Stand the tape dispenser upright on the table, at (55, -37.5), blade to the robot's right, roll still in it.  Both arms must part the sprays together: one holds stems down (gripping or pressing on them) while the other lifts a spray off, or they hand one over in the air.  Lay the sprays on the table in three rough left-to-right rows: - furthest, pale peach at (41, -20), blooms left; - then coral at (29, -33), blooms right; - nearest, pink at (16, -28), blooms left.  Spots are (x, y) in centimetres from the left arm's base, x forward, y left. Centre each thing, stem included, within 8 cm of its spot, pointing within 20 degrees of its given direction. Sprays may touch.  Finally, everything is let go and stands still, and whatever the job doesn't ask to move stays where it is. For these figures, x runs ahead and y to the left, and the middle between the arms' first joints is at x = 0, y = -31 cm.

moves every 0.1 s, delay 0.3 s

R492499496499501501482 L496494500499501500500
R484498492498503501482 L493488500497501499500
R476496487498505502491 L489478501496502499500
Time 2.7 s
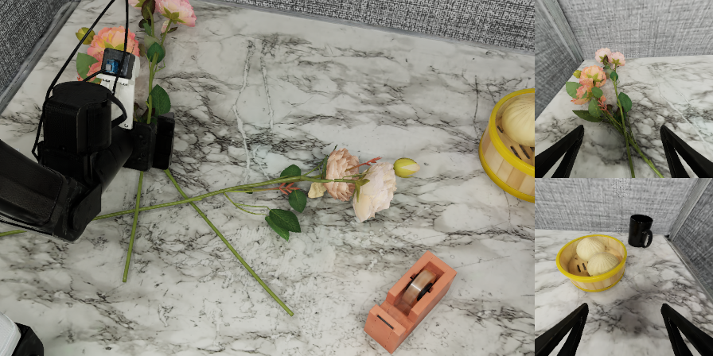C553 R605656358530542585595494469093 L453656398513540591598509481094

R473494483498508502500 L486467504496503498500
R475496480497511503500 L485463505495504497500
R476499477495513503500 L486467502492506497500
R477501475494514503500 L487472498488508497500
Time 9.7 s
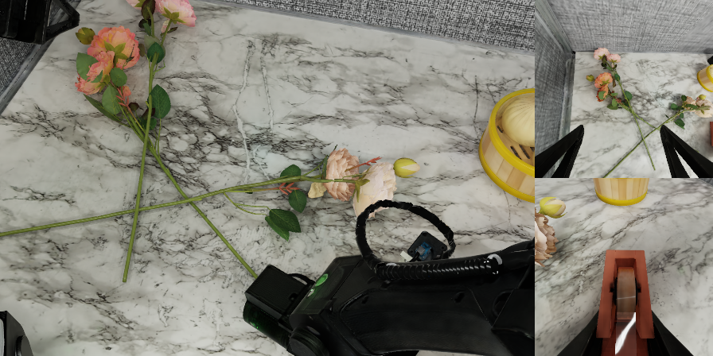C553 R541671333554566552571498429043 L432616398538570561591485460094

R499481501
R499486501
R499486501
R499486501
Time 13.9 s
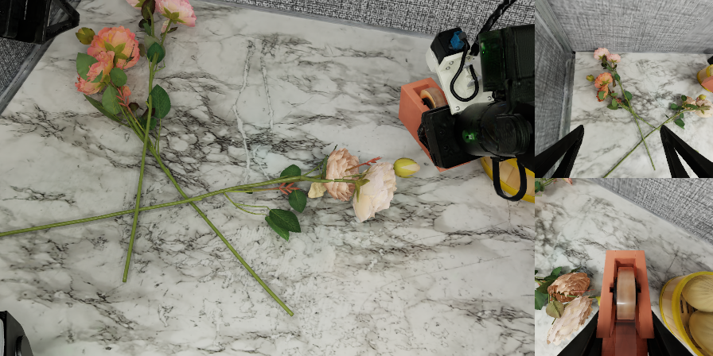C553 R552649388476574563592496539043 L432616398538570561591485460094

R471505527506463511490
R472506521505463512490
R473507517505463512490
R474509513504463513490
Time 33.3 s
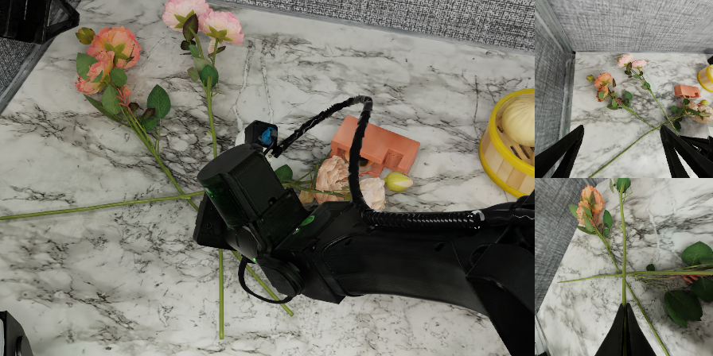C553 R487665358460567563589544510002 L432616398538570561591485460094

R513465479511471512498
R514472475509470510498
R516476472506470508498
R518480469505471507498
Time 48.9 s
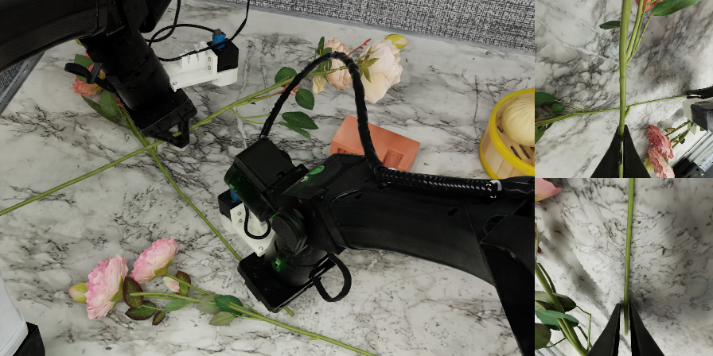C553 R500676338478597507576513564029 L471652380529596503553486416002

R499455510504501502500 L499490514503470503499
R501452519508505503500 L500486517504470503499
R506456526510510503500 L501482519504470503499
R510469529513516502506 L500482518505478502499
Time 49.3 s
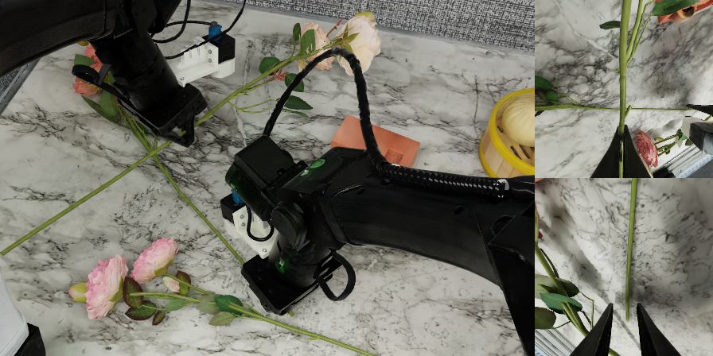C553 R502671336481598504575512565030 L472652381526596506572484433002

R510479530515521502506 L497486515505486502499
R508484530517524502508 L494493509504492503499
R508488530519525502505 L494495507504495503499
R507489533520526502508 L495495507504497503499
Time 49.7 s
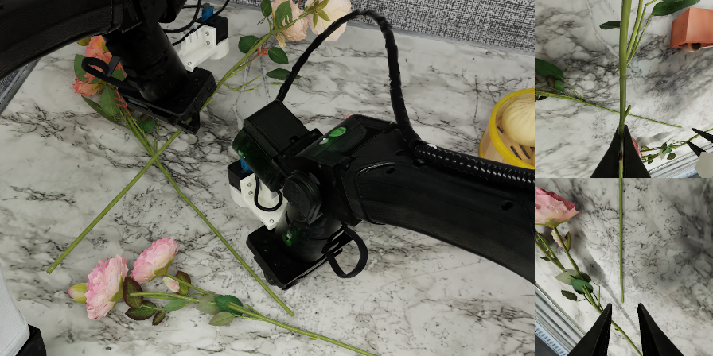C553 R504661341480597514581508558035 L474649383524596511585485450002

R507488535522527502505 L495495507504498503499
R507486538523526502509 L496495506504499502499
R509485539524526502507 L498495505504499501499
R513485545525526503513 L499494505503500500499
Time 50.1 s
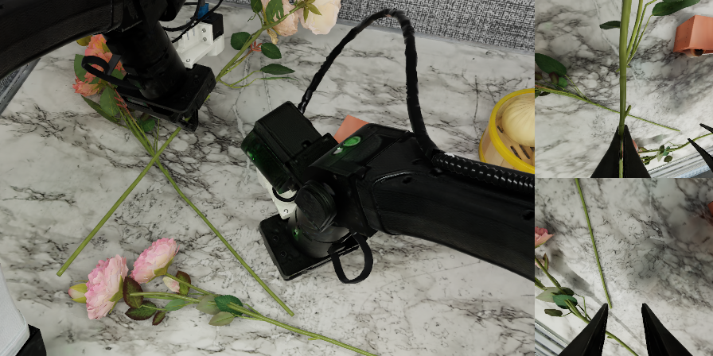C553 R509662346488595530592499540045 L473649384522597512587486453002

R517485548525526503510 L501495504
R519487550525526504513 L501497503
R521489552525527505509
R521494548525527505511
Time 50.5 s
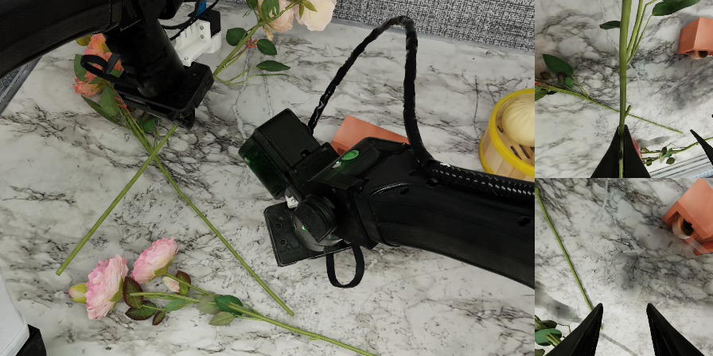C553 R513661354498588547598491520060 L472648385521597515588488454002

R518499544524527504507
R515504539523527503508
R514505536522527502505
R514503535523528502507
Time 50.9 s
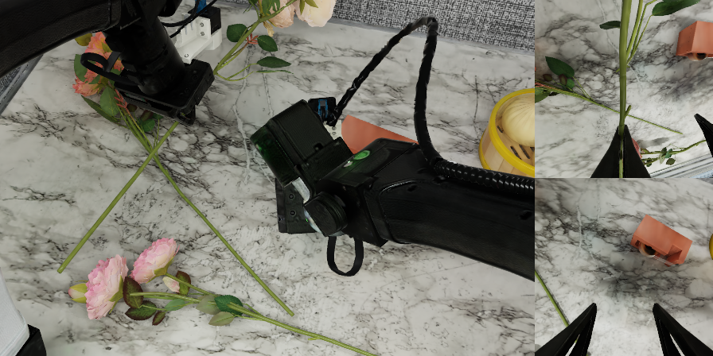C553 R518658365508578562600492497075 L472648385521597515588488454002

R512498534524527502505
R507492530521521503500
R506490527518517503500
R505491523516513503500
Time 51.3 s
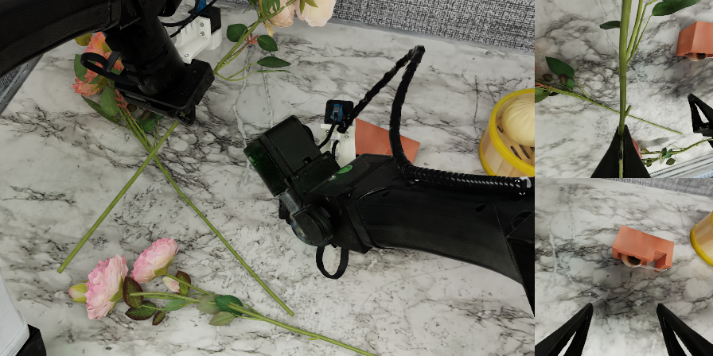C553 R523664372525568569596491474083 L472648385521597515588488454002

R504494523514511503500
R506498521512510502500
R506499521511510502500
R505498522511510502500
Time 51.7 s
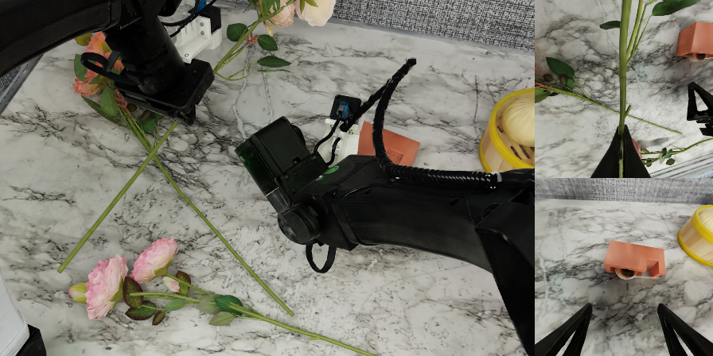C553 R524663376532561572593494464083 L472648385521597515588489454002

R504498521511509502500
R503497518510508502500
R503496514509507502500
R502495513508506502500
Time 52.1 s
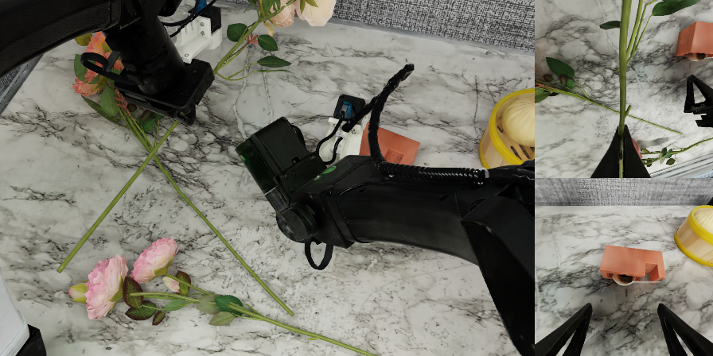C553 R526664378535559573591495460083 L472648385521597515588489453002

R502495513508506502500
R501495513508505502500
R502496512507505501500
R502498510506504501500
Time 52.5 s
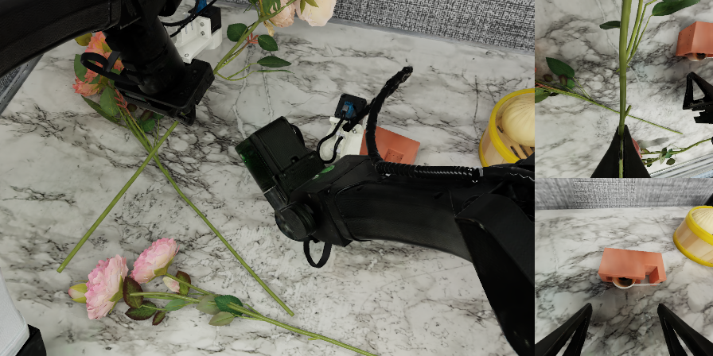C553 R526664379536558573591496458083 L472648385521597515588489453002

R502498506504503501500
R501498503
R499498501
hold
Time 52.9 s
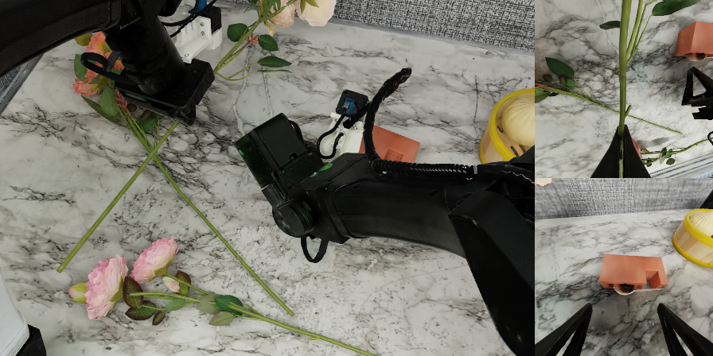C553 R527664382539554574589499455083 L473648385521597515588488453002

hold
R499502499
R499502499
hold
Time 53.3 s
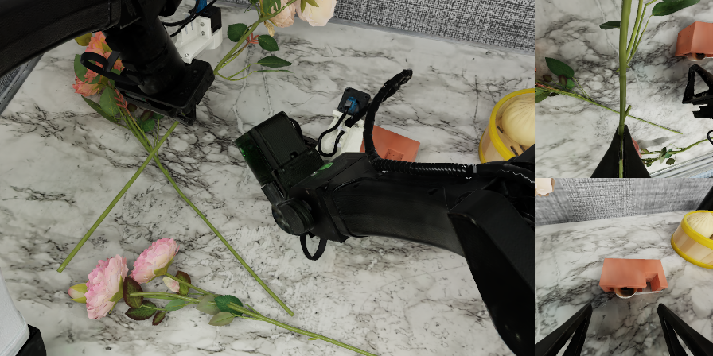C553 R527663382539553575589501454083 L473648385521597515588488453002

R499502499
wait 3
R500502507499501500509
R500503515499503500509
R503506517499503499505
R509510514
R512511510
R511510510
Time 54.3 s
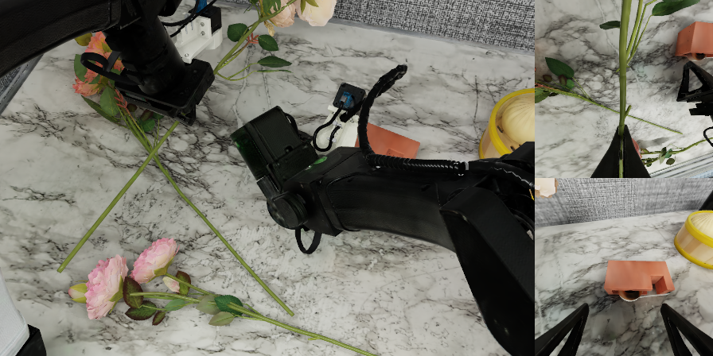C553 R525663387540553575588502452092 L473648385521597515588488453002

R507507511
R505505512
R502503510
R502503509
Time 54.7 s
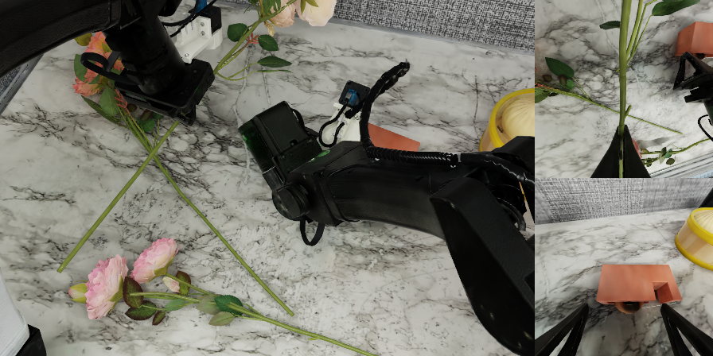C553 R529667389543554573587499450092 L473648385521597515588488453002

R501504508
R502505509
R502505509
R502504507
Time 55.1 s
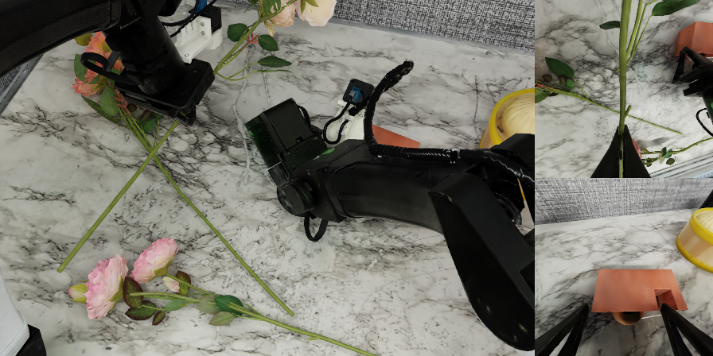C553 R530668391543553573587499450092 L473648385521597515588488453002

R501503506
R499501505
R499501504
R499501503
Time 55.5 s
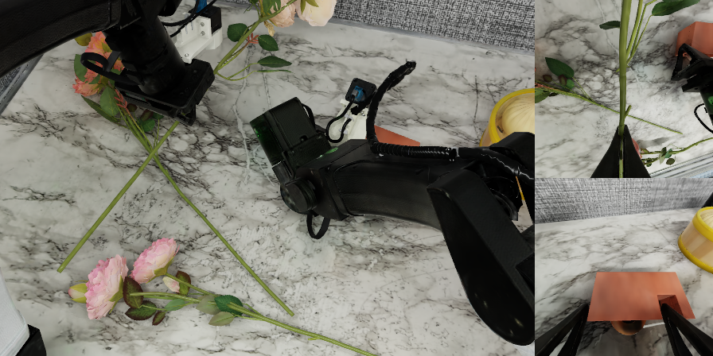C553 R531669393543553573587499450092 L473648385521597515588488453002

R499501503
R500501503
R500501502
hold
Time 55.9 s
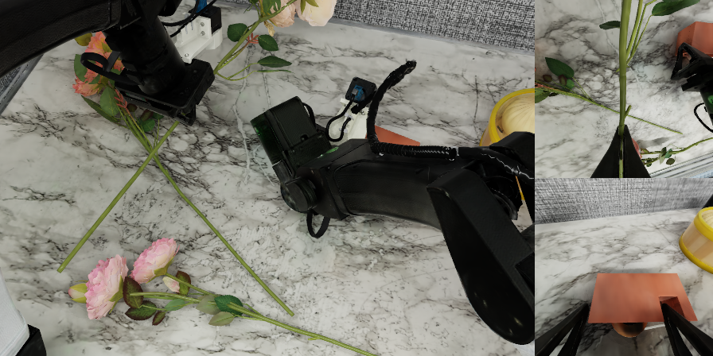C553 R531669393543553573587499450092 L473648385521597515588488453002

hold
hold
hold
hold
